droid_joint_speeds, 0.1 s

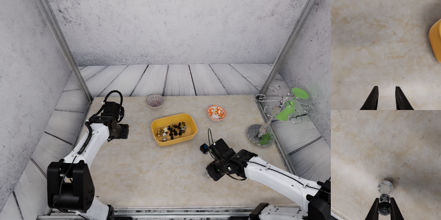R joints 36 73 42 -41 0 1, 213 -148 76, 27 19 -94, 58 -81 0, 18. L joints -5 89 70 -46 0 0, 370 278 144, 42 -3 -91, -7 -100 0, 24. Camera -122 55 887, 66 1 -76, 0 -100 -1

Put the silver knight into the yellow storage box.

[-0.26, 0.83, 1.08, -0.26, -0.08, -0.24, 1.00, 0.00, 0.00, 0.00, 0.00, 0.00, 0.00, 0.75]
